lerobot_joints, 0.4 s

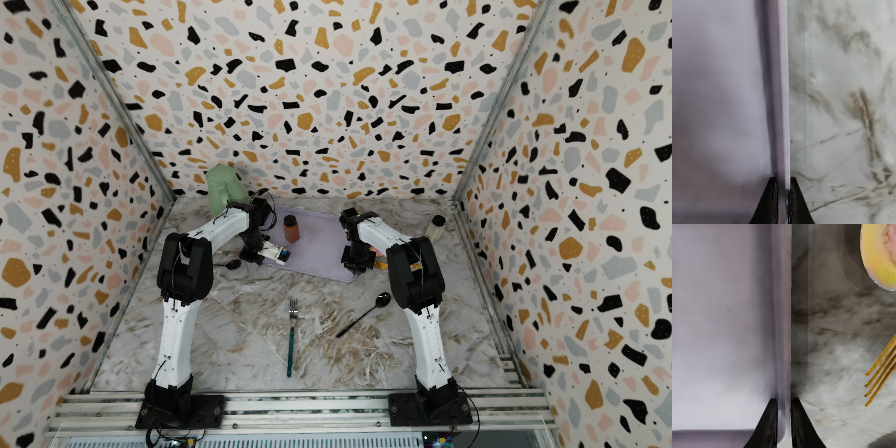R joints 21 129 99 -61 0 37, 395 -148 16, -2 0 -100, -27 -96 0, 9. L joints -16 136 110 -65 0 89, 436 180 17, -1 0 -100, -97 26 1, 9. Camera -123 -55 886, 64 -2 -77, -1 -100 2
{"right_j1.pos": 21.0, "right_j2.pos": 129.4, "right_j3.pos": 99.1, "right_j4.pos": -60.7, "right_j5.pos": -0.4, "right_j6.pos": 37.1, "right_grip.pos": 9, "left_j1.pos": -16.1, "left_j2.pos": 135.6, "left_j3.pos": 110.2, "left_j4.pos": -64.9, "left_j5.pos": -0.3, "left_j6.pos": 88.9, "left_grip.pos": 10}

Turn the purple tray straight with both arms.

{"right_j1.pos": 21.0, "right_j2.pos": 129.4, "right_j3.pos": 99.1, "right_j4.pos": -60.7, "right_j5.pos": -0.4, "right_j6.pos": 37.0, "right_grip.pos": 0, "left_j1.pos": -16.1, "left_j2.pos": 135.1, "left_j3.pos": 110.2, "left_j4.pos": -64.9, "left_j5.pos": -0.4, "left_j6.pos": 88.9, "left_grip.pos": 0}
